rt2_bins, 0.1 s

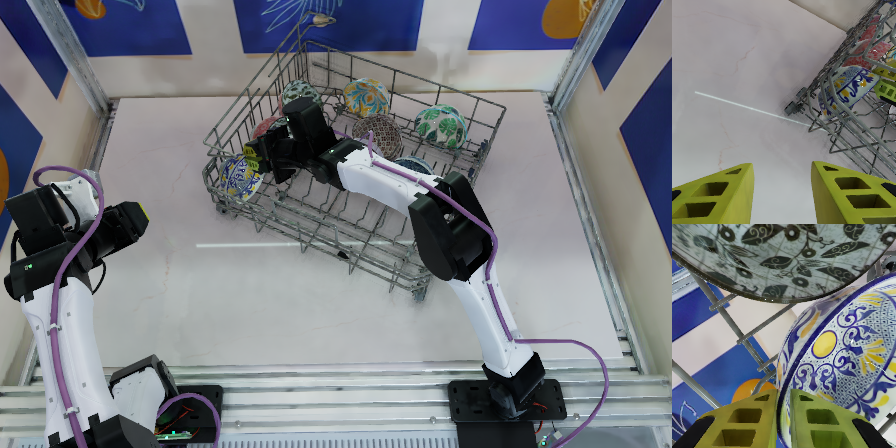R 451 168 166, 35 83 -44, -58 -18 -79, 5. L 266 343 235, 77 -16 -62, 14 -90 42, 29. Camera -179 -4 938, 52 0 -86, -2 -100 -1

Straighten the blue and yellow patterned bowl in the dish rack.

0 128 128 128 128 128 128 255 128 128 128 128 128 128 176
